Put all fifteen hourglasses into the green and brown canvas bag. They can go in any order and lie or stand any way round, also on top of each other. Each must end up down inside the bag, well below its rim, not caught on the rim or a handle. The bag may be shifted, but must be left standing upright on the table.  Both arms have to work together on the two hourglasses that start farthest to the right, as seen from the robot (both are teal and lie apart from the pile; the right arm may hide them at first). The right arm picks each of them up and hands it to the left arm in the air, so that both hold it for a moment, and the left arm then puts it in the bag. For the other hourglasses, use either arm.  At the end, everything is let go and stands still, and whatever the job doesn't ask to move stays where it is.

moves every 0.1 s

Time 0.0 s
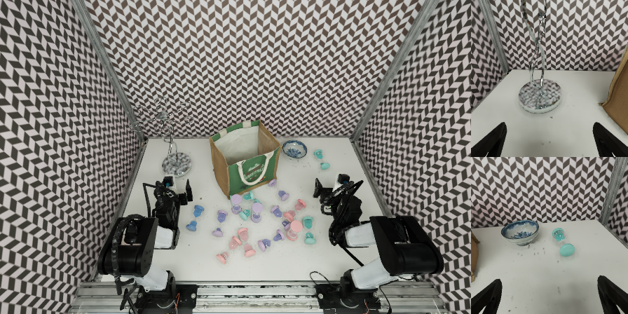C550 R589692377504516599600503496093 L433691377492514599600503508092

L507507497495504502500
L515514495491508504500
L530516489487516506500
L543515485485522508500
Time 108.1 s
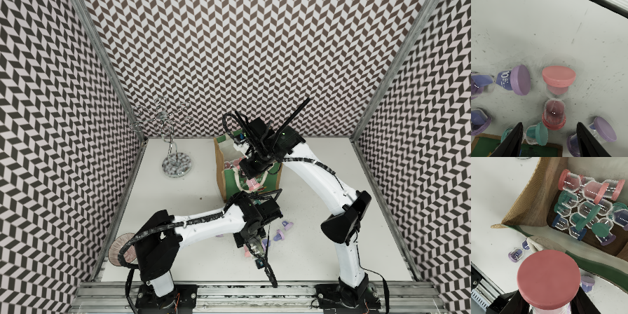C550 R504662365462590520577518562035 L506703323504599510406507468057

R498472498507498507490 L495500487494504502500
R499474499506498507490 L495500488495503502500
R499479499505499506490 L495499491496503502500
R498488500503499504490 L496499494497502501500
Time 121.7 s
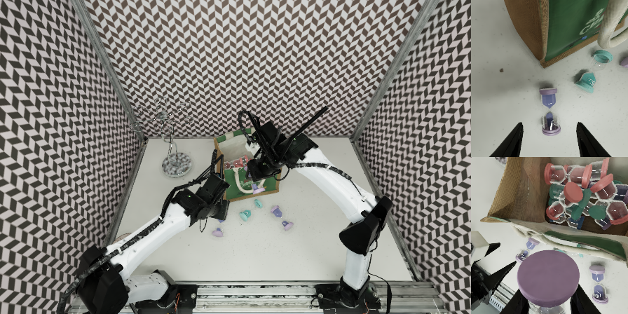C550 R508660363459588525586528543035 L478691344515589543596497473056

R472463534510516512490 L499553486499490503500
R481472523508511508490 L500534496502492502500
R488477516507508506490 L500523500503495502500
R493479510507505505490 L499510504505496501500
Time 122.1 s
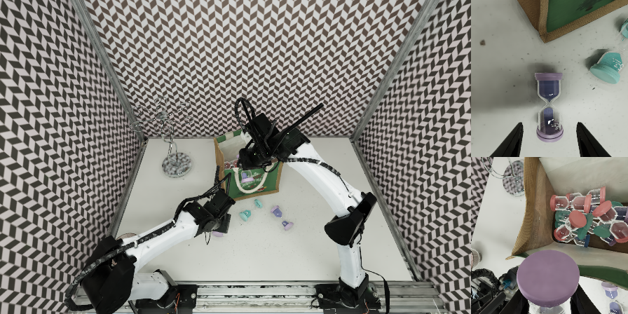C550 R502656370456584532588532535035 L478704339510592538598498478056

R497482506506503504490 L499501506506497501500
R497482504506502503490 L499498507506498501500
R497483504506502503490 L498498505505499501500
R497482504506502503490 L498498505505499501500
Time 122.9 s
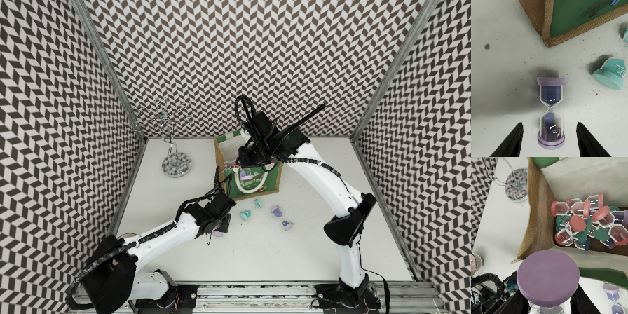C550 R501653371456582536588532534035 L477705341508590542598500480056

R500492502503500502490
R500496501
R501498500 L500498500
R502499499
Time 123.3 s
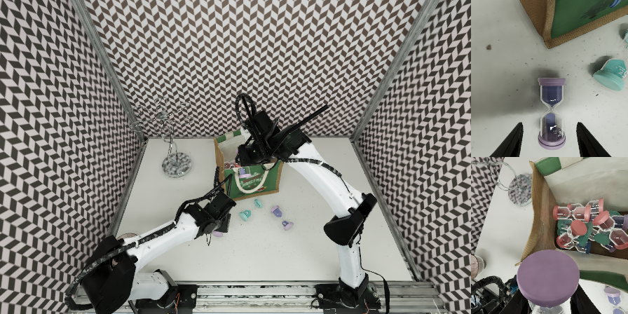C550 R500652372455581538588533534035 L477704341508590543598500481056

R502499498
R502499498
R502497498
R501496498
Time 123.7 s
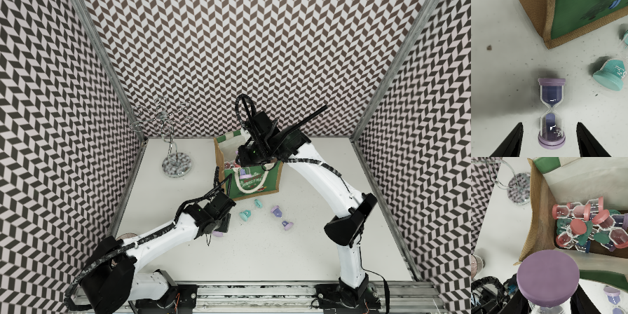C550 R501653372455581538588533534035 L477704341508590543598500481056

R501496499
hold
hold
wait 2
R501492506501501503490 L502503503501500499500
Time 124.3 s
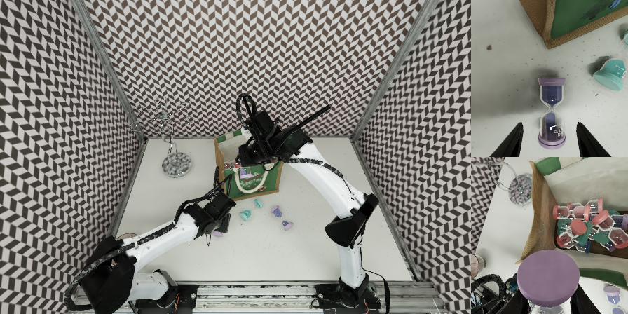C550 R501652372455581538588533534035 L477704341508590543598500481056

R502484513502503506490 L504505507502500498500
R509482539508505506490 L506514511502500498500
R516485563513507504490 L507521514
R521522573510507493490 L506529514
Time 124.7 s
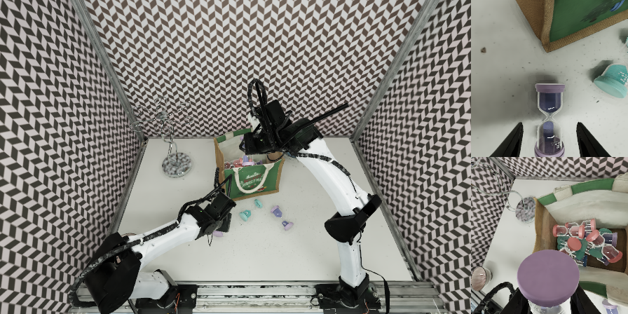C550 R505642382452572549587536533035 L478708343509589544598499482056

R520559571505506483490 L505530513
R517582552498503475490 L505525511
R516584538496501473490 L505520510501502500500
R516574525495500475490 L504515507
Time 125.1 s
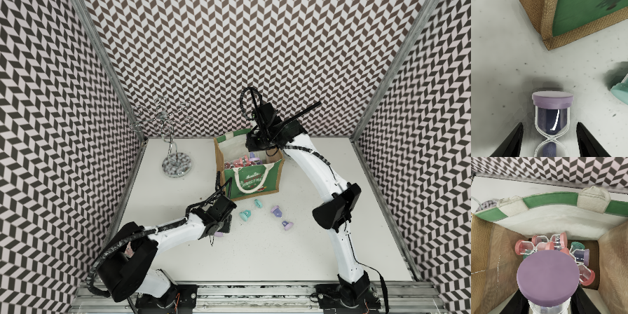C550 R511662398469580551594518529035 L478716345508589544598500482056

R518566519495499476490 L503512505
R520564512494499476490 L501508503
R523568508492500474490 L501506502
R523565504490500476490 L500505502
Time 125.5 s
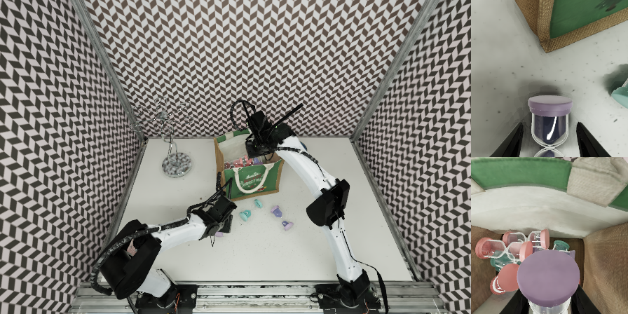C550 R515676401485586549596500529035 L479717346509589545598499482056

R521560501490500478490 L500506501
R516548498491500482490 L499506500498502502500
R513535497493500486490 L499506500498502502500
R509524498495500490518 L499505499498501502462
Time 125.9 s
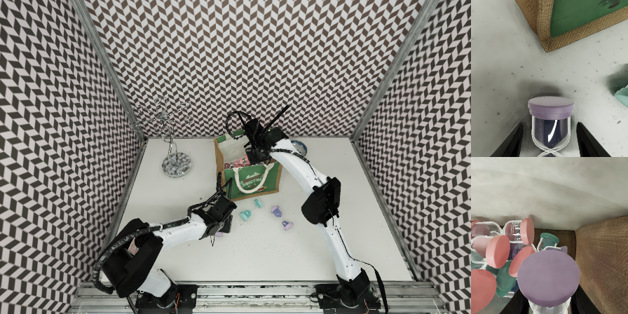C550 R518686401497590544595489530036 L479718346509589545598500481048

R507518499496500493518 L501502500499501501462
R506516500497500495514 L501500500499501500479
R506519499496500495500 L501500500499500500484
R506521498495500495500 L501500500499500500484
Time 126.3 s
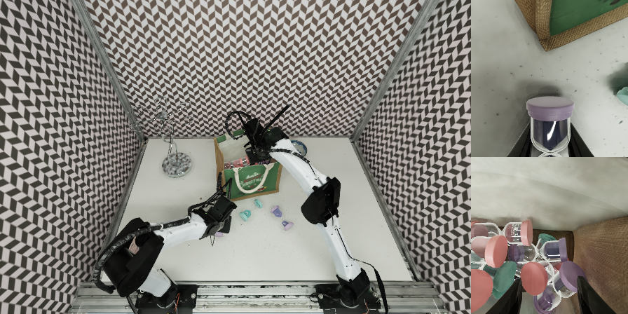C550 R519685401498590545595488529052 L479719346509589544598500481035

R505519498495500495500 L501500500499500500484
R502513499497501497500 L498497496498500501490
R499504501500502500500 L495494491497499502490
R496482502504503506500 L493482485496500503490
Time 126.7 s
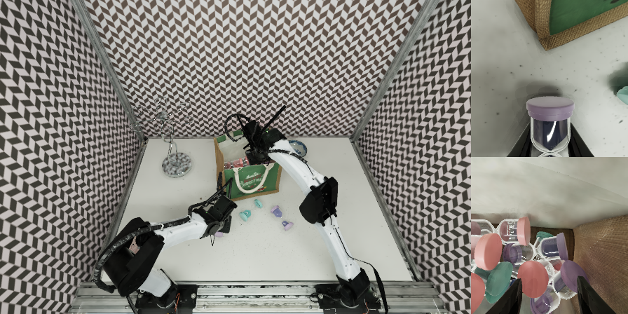C550 R519689401500591542595486530052 L478718345507590543598501481035

R495462503508505512500 L492470480496501503490
R496446497510505515500 L498448485500505500490
R498431491511505517500 L507431493504509495490
R504421479511503516500 L511424501506512493490
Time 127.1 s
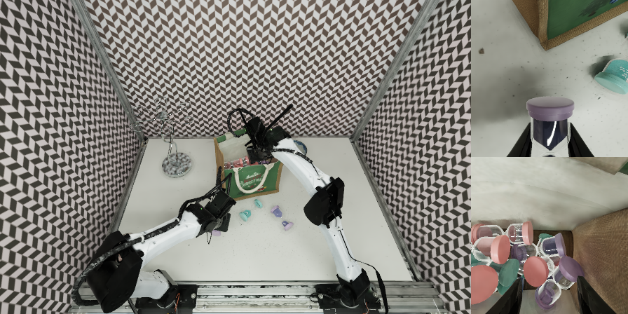C550 R519680400495588548596492525052 L479704343511590543597500476035

R508421471511501515500 L511425504506514494490
R515432455509497511500 L509430506506516496490
R517439446508494509500 L508432508506516497490
R517459440506490506500 L508432511507517498490
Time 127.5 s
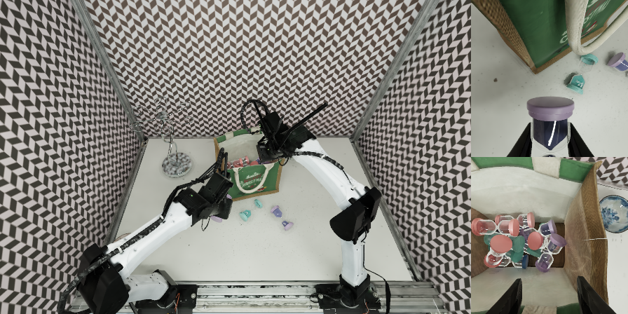C550 R526662386488584553596497526052 L483682347522586546592496462035

R515474440506487504500 L509431513508517498490
R514504444502486501500 L511438517507517501490
R512524449500485500500 L513447520505516503490
R510543455497485500500 L515460524503516505490
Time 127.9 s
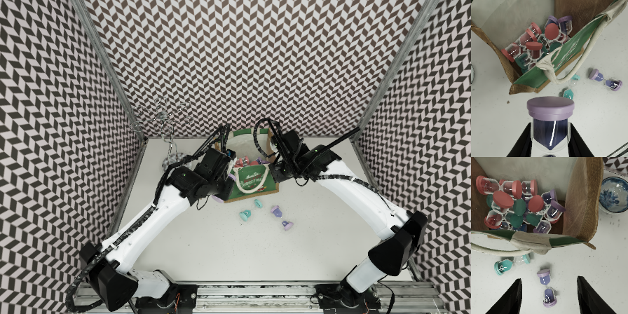C550 R535666366485586549592494538052 L487662355530582549586499449035

R509553457495485501500 L516469527502515506490
R506560461493486501506 L515478527501513506490
R504564466491487502506 L516482527501511506490
R501560475490489502500 L513486522502509504490
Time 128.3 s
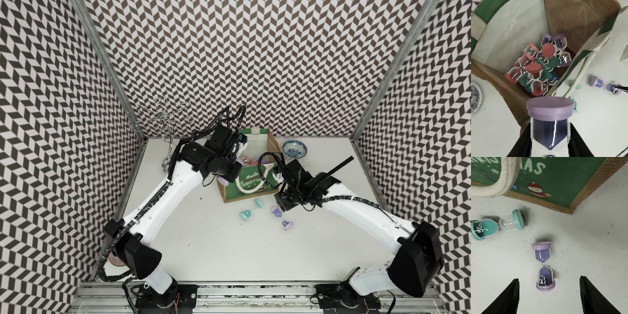C550 R541690351486593535587495549057 L493656366530584546579505439035

R500554481490491502500 L511487519502508502490
R498536490493494503500 L506489511502505501490
R498527494495497502500 L504488509503503500490
R497515497497498503500 L503490503502502499490
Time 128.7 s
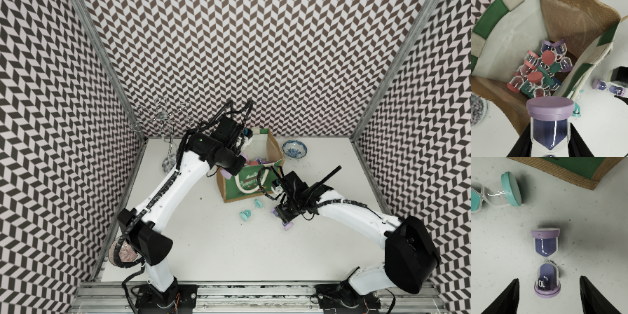C550 R543703347486595526584498554057 L496655371529585544576507435035

R496506498498498503500 L502490501502501498490
R496502499499499503500 L501490501502501498490
R497502499 L501490501503501498490
R498502499 L501490501503501498490
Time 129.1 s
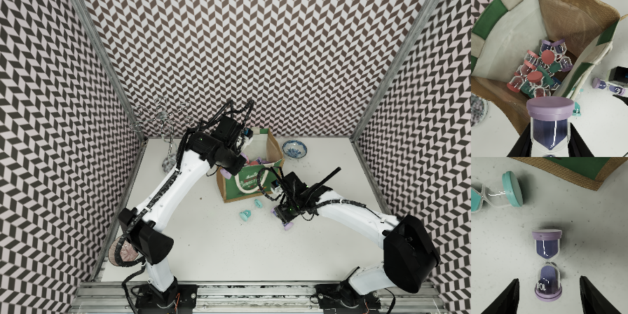C550 R542703347485595526584498555057 L496655371529585544575507435035

R498502498 L502491501503500498490
R499502498 L502491501503500497490
R500502498 L501491501503500498490
R500502498 L501492501502500498490
